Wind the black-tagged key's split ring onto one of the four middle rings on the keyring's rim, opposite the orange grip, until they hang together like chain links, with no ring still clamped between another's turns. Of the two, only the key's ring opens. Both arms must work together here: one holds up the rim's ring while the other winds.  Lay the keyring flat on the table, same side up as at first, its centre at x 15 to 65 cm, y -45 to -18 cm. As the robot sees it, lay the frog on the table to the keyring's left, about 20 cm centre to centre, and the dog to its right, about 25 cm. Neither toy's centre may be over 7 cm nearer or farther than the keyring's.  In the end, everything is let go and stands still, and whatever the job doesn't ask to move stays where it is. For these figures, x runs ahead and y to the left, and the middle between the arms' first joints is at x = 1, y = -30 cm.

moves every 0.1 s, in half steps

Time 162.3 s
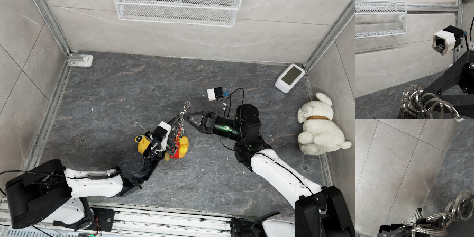C564 R505668333405509531521591536001 L499669331551485585586508449013

R496478496508498501499
R496478496506498502499
R498480498506498502499
R498488498
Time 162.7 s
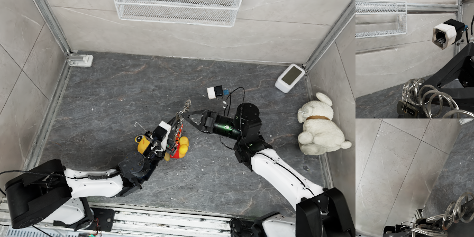C564 R504666333405508531520590539001 L499669331551485585586508449013

hold
hold
hold
hold
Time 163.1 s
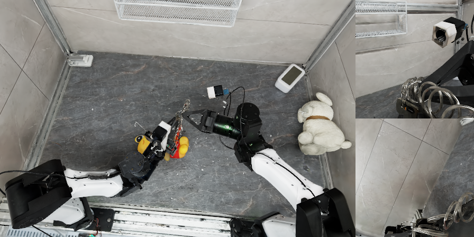C564 R504665333405507531520590540001 L499669331551485585586508449013

hold
hold
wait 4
L500498504500504498500
L501498508498508496500
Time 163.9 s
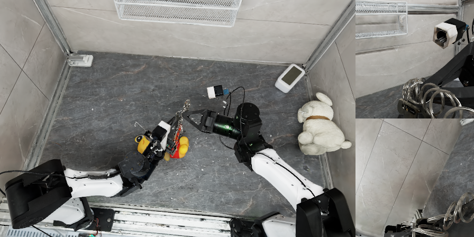C564 R504665333405507531520590540001 L498669332551485585586508450013

L503496510498514494500
L507496508496518494500
L510496501498516496500
L512498495498514498500
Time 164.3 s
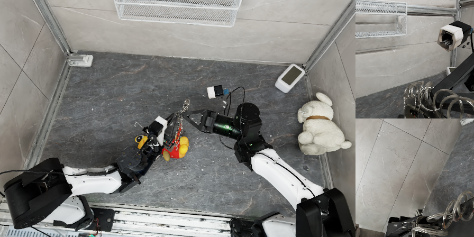C564 R504665333405507531520590540001 L498669334554484583584504446013

L511498491498510500500
L508498493498506500500
L506498494
L506498496
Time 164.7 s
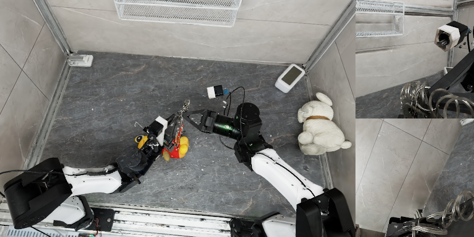C564 R504665333405507531520590540001 L498669334556485582583503444013

L506498496
L504496496
L504494496
L502494498
